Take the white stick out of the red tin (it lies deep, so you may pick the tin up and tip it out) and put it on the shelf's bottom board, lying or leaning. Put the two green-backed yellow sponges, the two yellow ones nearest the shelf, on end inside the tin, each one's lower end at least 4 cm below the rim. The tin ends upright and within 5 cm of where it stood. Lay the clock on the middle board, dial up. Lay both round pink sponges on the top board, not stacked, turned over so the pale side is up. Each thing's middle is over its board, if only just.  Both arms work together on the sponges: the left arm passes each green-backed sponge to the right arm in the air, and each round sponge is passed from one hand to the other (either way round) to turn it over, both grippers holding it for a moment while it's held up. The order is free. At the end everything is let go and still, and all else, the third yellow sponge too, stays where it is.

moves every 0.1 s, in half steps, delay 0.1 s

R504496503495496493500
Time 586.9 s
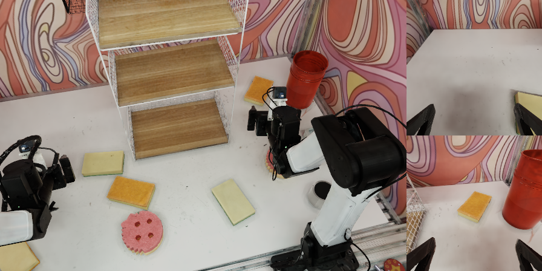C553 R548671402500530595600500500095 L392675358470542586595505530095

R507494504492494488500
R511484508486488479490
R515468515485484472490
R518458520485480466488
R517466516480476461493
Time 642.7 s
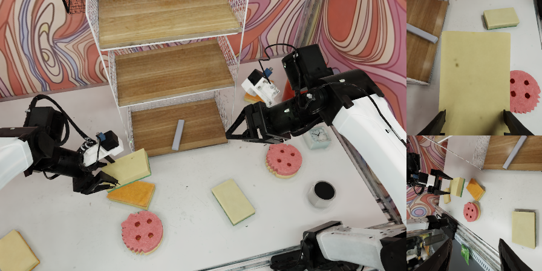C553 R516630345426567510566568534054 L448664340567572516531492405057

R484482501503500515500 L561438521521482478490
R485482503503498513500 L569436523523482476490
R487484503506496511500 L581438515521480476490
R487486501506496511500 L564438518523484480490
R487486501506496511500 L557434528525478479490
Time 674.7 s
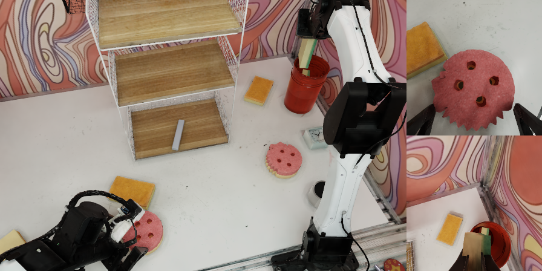C553 R575629434512572569599498484009 L456688310543580542571499430095

R559468494515516497492 L510522512507500495500
R542460495515512497492 L512516513508500493500
R528472494513508497492 L511506515508500493500
R518482492511506496492 L510504512507500495500
R516500491509504498492 L509498508505500495500
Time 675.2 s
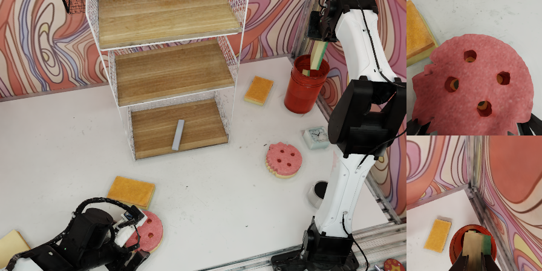C553 R583631434519570568597497476009 L456695310543580542571499430095

R515510495507502497492 L507494508
R517520497506502499492 L505494505503500496460
R518526500506502499492 L505496503502500498460
R518532502504502499492 L504498501500500498460
R515534505502502498492 L502498500500500500460
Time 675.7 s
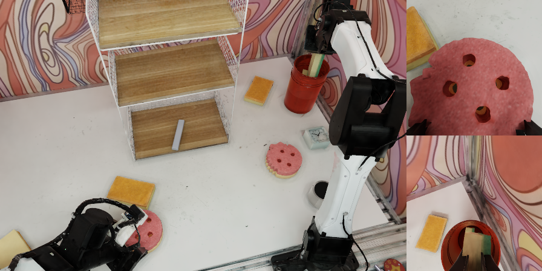C553 R584642433520573565597496476009 L457695311544578544571499430079

R512536509501502496492 L502500498500500500460
R510548510497502495492
R506566509493502496492 L500488500
R504582509489502496492 L500478500
R503582507486502497492 L502454502
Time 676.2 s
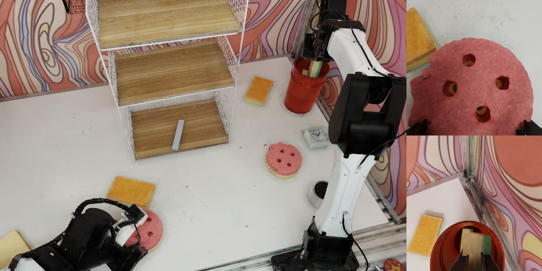C553 R585650435521574563597494475009 L457694311544578544571499430079

R501574506489502496492 L505432507502500498490
R499552506493500496492 L511414515506498493490
R497536504 L514412513508498491490
R500524502 L511438506
R500518500 L518440514506500491490
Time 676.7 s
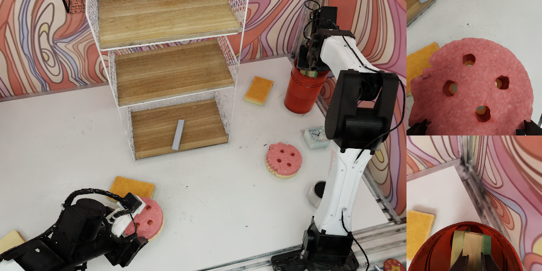C553 R585660435523578558596491474009 L459680314548573549571500430079

R500516500 L526436522513500486490
R500516500 L528438524515500485490
R500516498498500500521 L538424535523498478490
R498516498498500500521 L545410546530498472490
R498514498496500499516 L545412548530498472490
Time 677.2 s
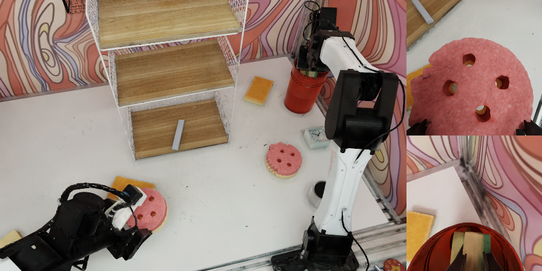C553 R585661436523578559596491474020 L463673317553567553571500430079

R498508500 L548404555533498470490
L552398556536498467490
L549402551533498468490
R498490498500498500500 L550394553536496467490
R497476495 L552388556538496465490
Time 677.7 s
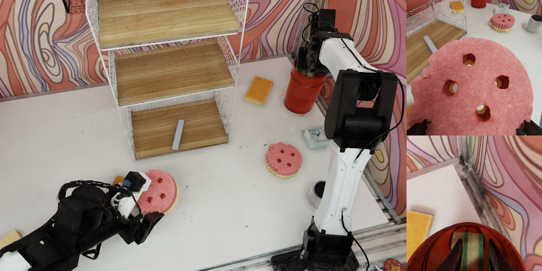C553 R585662435524578558596490474028 L470664325561551561571500430079

R497472493502498502500 L547392551536496467490
R493446486507498506500 L550382555540496464490
R488418479512496509500 L553372560545496460490
R471390461516490512507 L560360566548496455490
R459362442521486517507 L562352566551496451490
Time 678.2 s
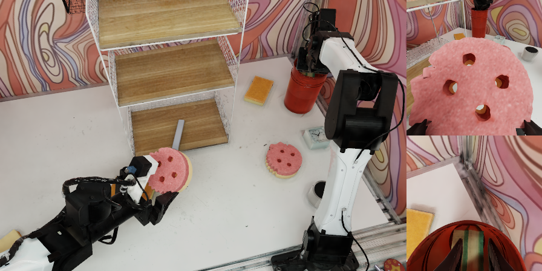C553 R585660434523578558596491475030 L479653334566530569572501430079

R449366430521482517514 L555352559551496453490
R440388428517478516510 L547358551548496455490
R436418427511474515505 L538368543544498458490
R434440427505472515512 L535378538539498461490
R434446423501470513512 L534386534536498465490
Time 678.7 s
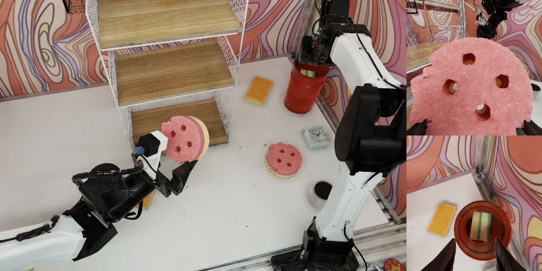C553 R576642424511574567599501483048 L489637345569500573573502431079

R433442420503470513506 L532392531536498467490
R448448438504476509500 L522412521528498473490
R446448436504476509509 L519424516524498474490
R447448434504474509509 L518430514521498478490
R437450419504472511500 L523432519521498478490
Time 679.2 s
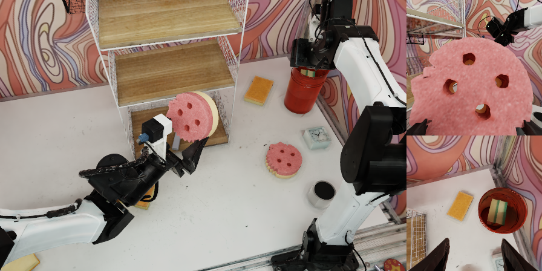C553 R567636414499573568600506495060 L494626350567481572573502432079

R449452432504476509500 L516444513518498481490
R449448432504476509500 L510452510513498484490
R447450430504474509500 L509460506511498486490
R439452420502470511500 L511460508511500486490
R449458430502476509500 L511466506508500489490
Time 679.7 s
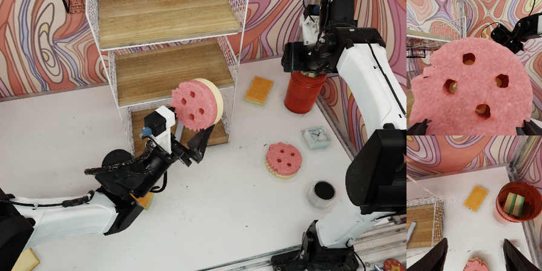C553 R557630403486573567599511510065 L497619353565469570574502433079

R450454428504476509500 L507474504506500491490
R446458425502474511500 L504478501506500493490
R440456416502472511500 L504480501503500495490
R452460429502476511500 L505482503503500495490
R452460427502476511500 L505484503
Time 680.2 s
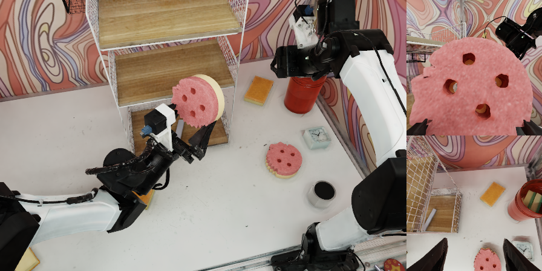C553 R549624394475572565597514522065 L497617354564467569574502433079

R449460424502474511500 L504488503
R440456414502472511500 L502494500
R452458427504476509500
R454456425504476511500
R453454425504476511500
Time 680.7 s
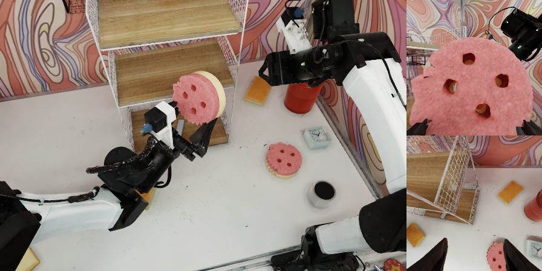C553 R539618382463570561592519535065 L498615354563464569574501433079

R444450417504472511500
R456450429504478511500
R458444428506478511500
R457444423505478513500
R447442413505474515500
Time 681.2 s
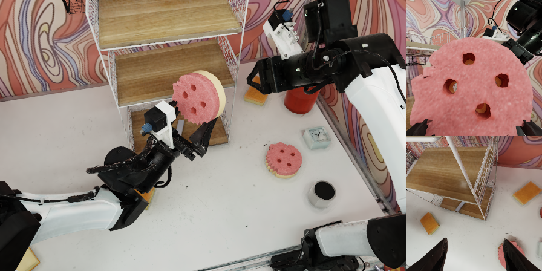C553 R529614372453569555586521547065 L498615354563464569574501433079

R462448427503480513500
R462446427503480513500
R461448424503480513500
R456448419503478515500
R470452430503484513500
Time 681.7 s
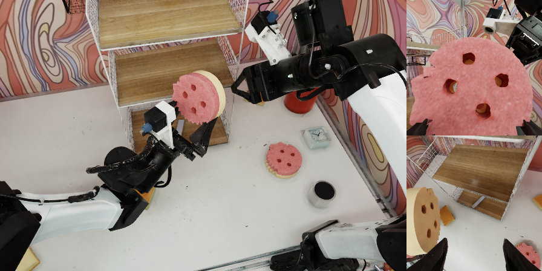C553 R519608361442567547577524559065 L498615354563464569574501433079

R478452440503488513500
R482458447501488513500
R484462450502490511500
R489464455502490511500
R491464457504492509500
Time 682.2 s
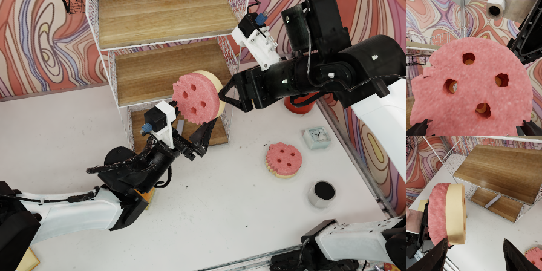C553 R513604354436564542571527566065 L498615354563464569574501433078

R499466465504494509500
R501468467504496509500
R503468468504496509500
R501466465504496509500
R501466467505494507500
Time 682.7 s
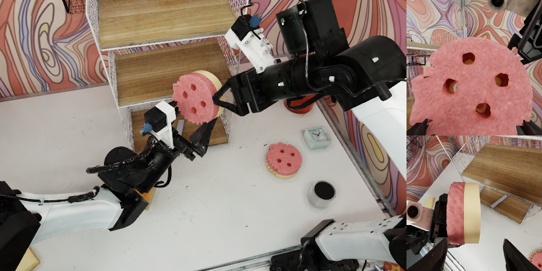C553 R510603350433564539567529569065 L498615354563464569574501433078

R504466472505496507500
R507472477505498507500
R508478481503500507500
R510480482503500505500
R510480482503500505500
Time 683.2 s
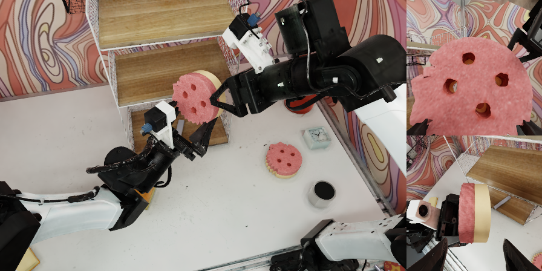C553 R509601348432563538565529570065 L498615354563464569574501433078

R510480482505500505500
R509480486505500505500
R508482489503500505500
R503492495
hold
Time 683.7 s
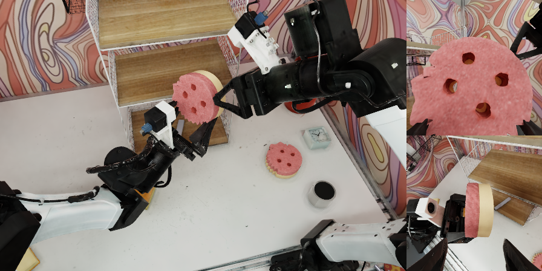C553 R510598346431560539565529570065 L498615354563464569574501433078

R498506502
R498504502
R498504502
R498504502
R498504502
R498504502
R498504502
R498504502
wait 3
R490510510
R479518520
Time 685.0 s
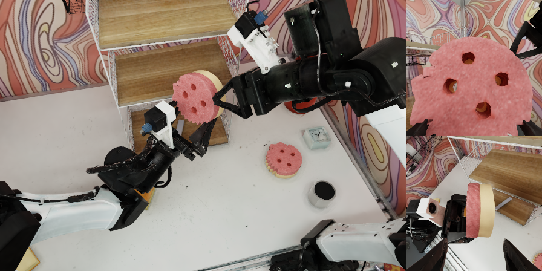C553 R510598346430560539565530570065 L498615354563464569574501433078

R465528531
R453530539
R449526538505500503500
R453520539509502504500
R464508533511504504500
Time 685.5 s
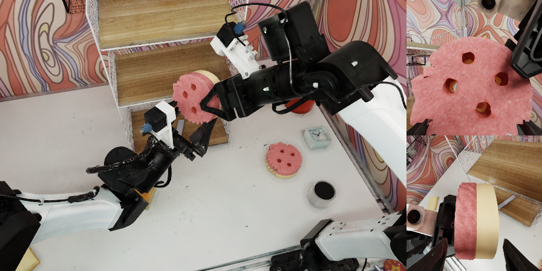C553 R503607350431564535564531570065 L498615354563464569574501433078

R472500527511504504500
R483492521509504504500
R490490516507504504500
R496492511507504504460
R496494509506504501460
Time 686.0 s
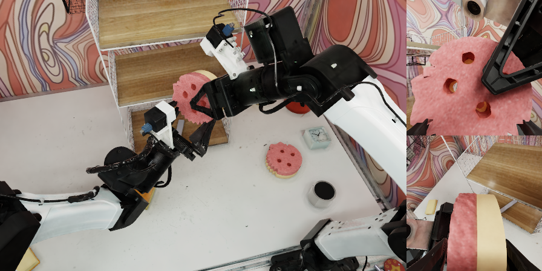C553 R499609352430562536564531570065 L498615354563464569574501433078

R498494510506502501460
R498494508506502501472
R497492505506502501473
R497492505506502501473
R497494505
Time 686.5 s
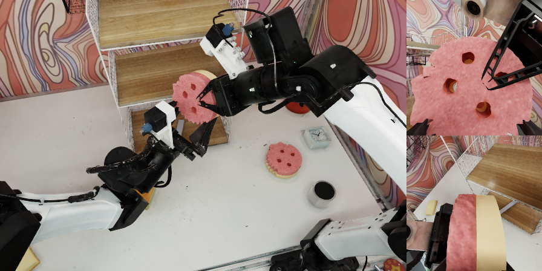C553 R499609353430562537564531570028 L498615354563464569574501433078

R499494506
R499494506
R499496506 L500502500500500500518
R499496506 L498502498500500500518
R499496506 L492508490500500500516
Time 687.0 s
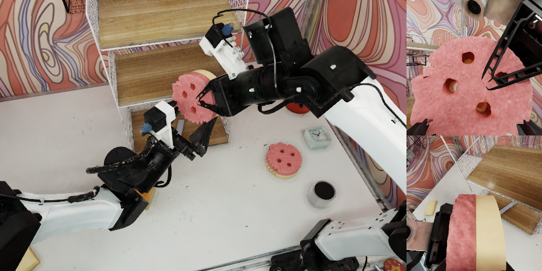C553 R499608353430561538564529571028 L498615354563464569574501433086

L485512483
R504504493 L465518464497500504500
R504506491494498499490 L445522450495498505500
R512498492496498497490 L427506440491496506488
R519492496499498496490 L418490442488496508488
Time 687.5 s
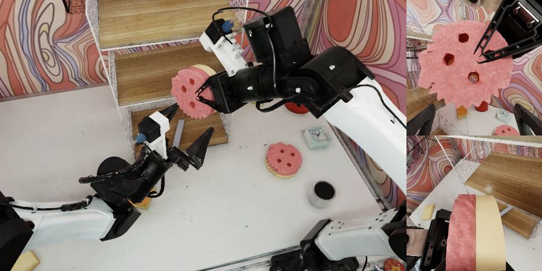C553 R498607355431559541565528570028 L493619349564468570574501433092

R523486497 L428496454486496509493
R522476501506496493490 L425508466478494518489
R522474503510494490490 L426528474468492524489
R518478502513494486490 L428536475461494529495
R516484503516496481490 L428538473459494530500
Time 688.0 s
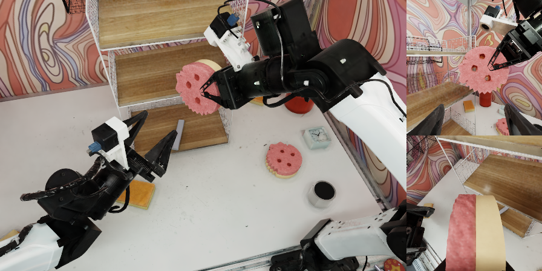C553 R501604355431559542565525571028 L479611340561471573577501436073

R513488505521498478490 L430550473452496535500
R509490506523498476490 L434548476452496535500
R505490505526498475490 L430538471452498533500
R503488507528498473490 L431538467453498531500
R504486509528498473490 L434542466453498529500
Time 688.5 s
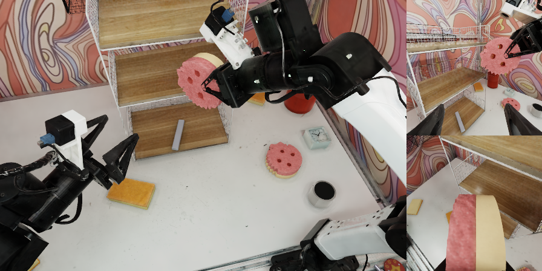C553 R502600355436560548565508576028 L461606334558493582582500442073

R504484511533500470490 L434540462453500529500
R503480513538500467490 L433536457455502529500
R503472515542498464490 L449534459460504524500
R504464519545498462490 L465536460467506520500
R507454524547498463490 L491542467475510513500
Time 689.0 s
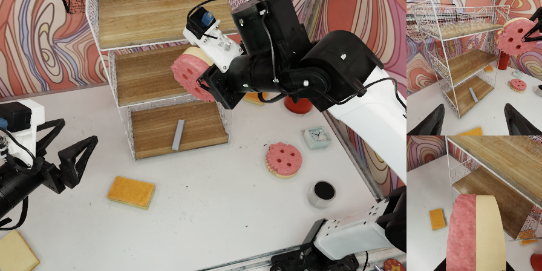C553 R499596356444558559561481577028 L446604329551517585586501448073

R507448526547496463490 L499536477482510508500
R507442526545496460490 L503524484489508504500
R505438526545494460490 L504512489495506503500
R503438525544494458490 L502504490
R505444524542494458490 L502502492
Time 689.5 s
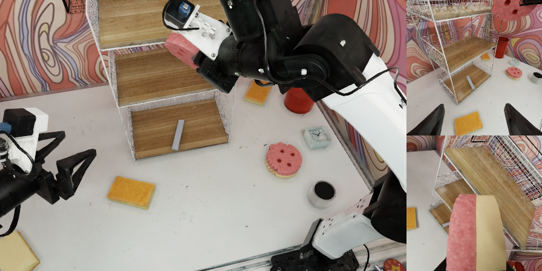C553 R497584360451548572551449569028 L445609326552527581584499446073

R506454528540494455490 L501500494
R508466530539494453490 L499496496
R511482537535496450490 L499496496
R510490541533496450490 L499496496
R512496548533498450490 L498496498
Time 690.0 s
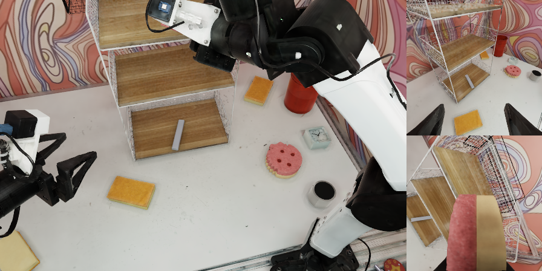C553 R497576365457541580532424556028 L445609326553528580583500445073

R512496552533498452490
R511494543526500465490
R507500542523502466490
R504502540521502470490
R506504540521502470490
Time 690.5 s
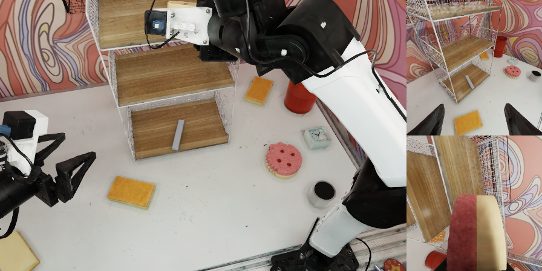C553 R498576371464538585510411544028 L445609325553527580583500444073

R505502534515502477490
R506498530514502481490
R506496528514502482490
R506500530514502481490
R507502526512504484490
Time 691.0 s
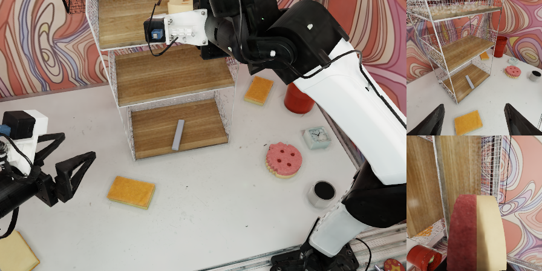C553 R498577375467535588498407536028 L445609325553527580583500445073

R507498524511504486490
R508496522511504488490
R508496520508504491490
R507498516506504493490
R508498512505504497490
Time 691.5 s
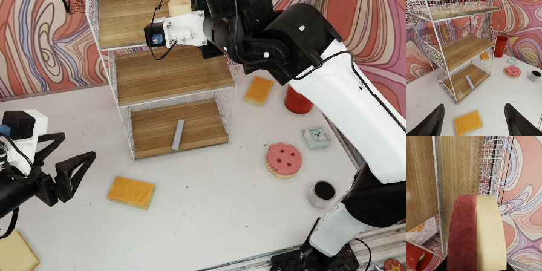C553 R498577378470533590490405531028 L445609325553527580583500445073

R506500511
R506500511
R509496508
R509496508
R505498505
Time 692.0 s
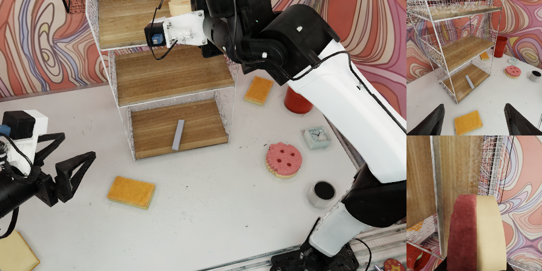C553 R499577379471532590489405530028 L445609325553527580583500445073

hold
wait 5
R498504512
R495506525
R487512544
R476520556
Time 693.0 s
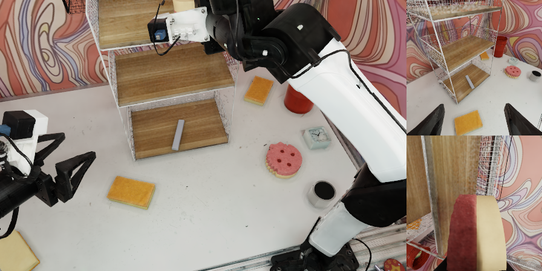C553 R500577382474531591490405529028 L445609325553527580583500445073

R467526559498494500490
R466520554500492502490
R471510541501492504490
R475506532503492505490
R479502520503492505490
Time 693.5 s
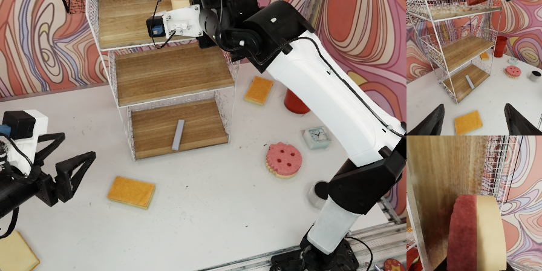C553 R498583392475533591489406531028 L445609325553527580583500445073

R481504514502494502490
R481508510500494502490
R482510506
R484508507498494500526
R487506505498496500526
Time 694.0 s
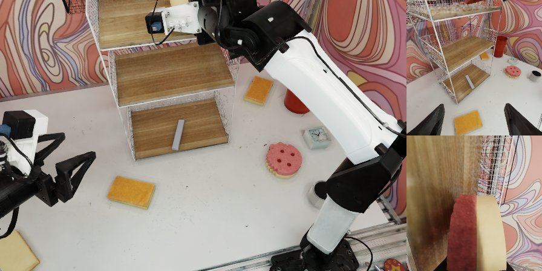C553 R497582394474531592490405529028 L445609325553527580583500445073

R487502505498496500522
R487500503
R492496488
R500494471
R507492446
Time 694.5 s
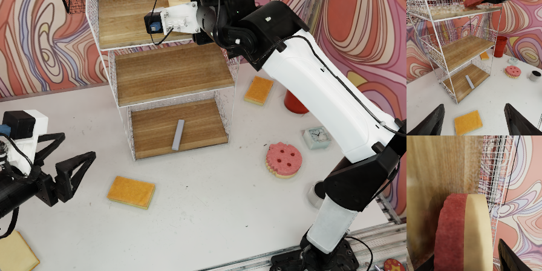C553 R496583395474531591490405529053 L445609325553527580583500445073

R518488422
R530490404495498503500
R543496403491500506500
R539504431491502504500
R540532445483504505512
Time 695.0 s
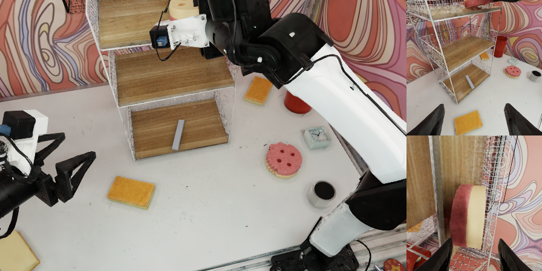C553 R501581382471531591490405530053 L445609325553527580583500445073

R541556451477504503512
R536566454475502503506
R541566460472502506513
R542568466471500510513
R545578469467500511507
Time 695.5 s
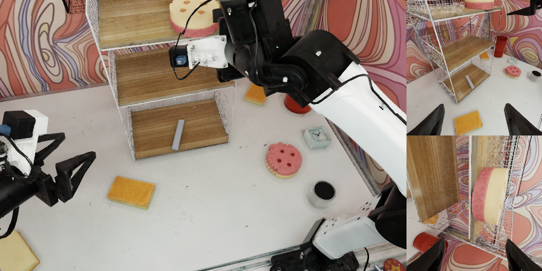C553 R509590374474540588493408540074 L445609325553527580583500445073

R532564474474500509500
R528562475473498511511
R528568475471498512511
R540582476467498511506
R528562475471498510500
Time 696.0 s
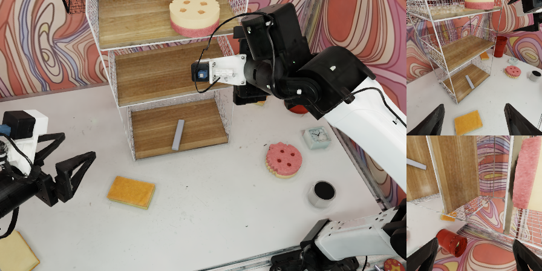C553 R518603372475552582499415553088 L445609325553527580583500445073

R524562474471496512506
R523568476470496514506
R535584479464498515500
R523564478473496513500
R516560481472494515500
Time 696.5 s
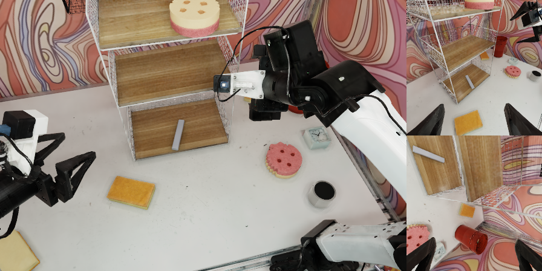C553 R527616371476563574505425566094 L445609325553527580583500445073

R518566481470494516500
R528576485468496518500
R516560483474494515500
R510558482474490515500
R511556486476490517500
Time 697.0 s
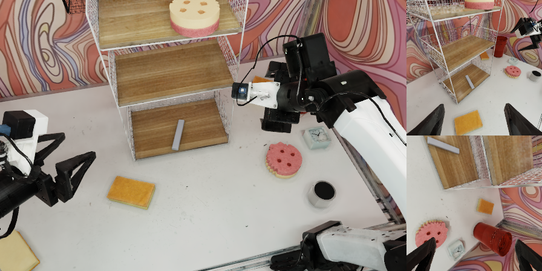C553 R535629371475572564512436576094 L445609325553527580583500445073

R523570488472494519500
R511556488476492515500
R507560487474490515500
R509564488472490517500
R521580486468494518500
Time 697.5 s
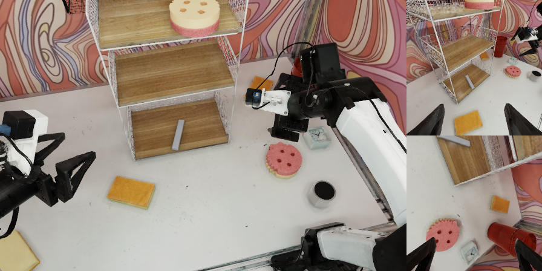C553 R542641371470579554518449584094 L445609325553527580583500445073

R510564484472492515500
R508562481472492515500
R510562480472492517500
R521578478468494518500
R511564478472494517500
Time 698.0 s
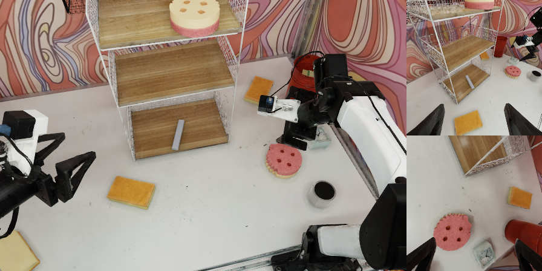C553 R549652371468584544523462590094 L445609325553527580583500445073

R507562475472492517500
R509562475472494519500
R516572475467496520500
R508560473470496518500
R501546474474494517500
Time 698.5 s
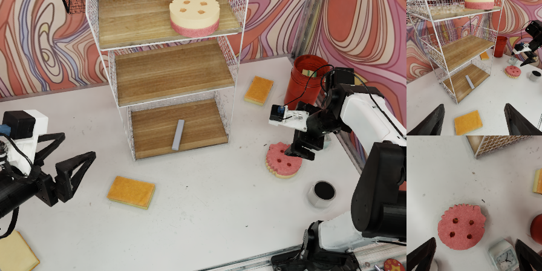C553 R558668370464589529527480594094 L445609325553527580583500445073

R497536475478494516500
R497536475478496516500
R493532474478496516500
R491526474480496516500
R487520475483496515500
